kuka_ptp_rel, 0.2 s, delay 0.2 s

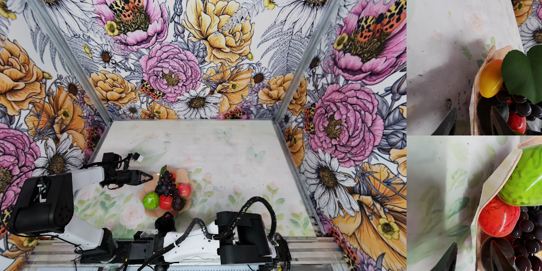R joints 91 114 73 -41 46 -14, 106 80 59, 71 13 -69, 67 15 72, 39. L joints 7 95 41 -23 57 14, 289 198 61, 22 -82 -53, -36 -57 74, 41. Camera -63 -62 797, 64 -1 -76, -1 -100 0

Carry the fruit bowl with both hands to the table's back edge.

R: PTP_REL {A1 0.16, A2 0.02, A3 0.02, A4 -0.13, A5 0.53, A6 0.15}
R: GRIP(0.0)
L: PTP_REL {A1 0.01, A2 0.09, A3 0.11, A4 -0.19, A5 0.02, A6 0.20}
L: GRIP(0.0)
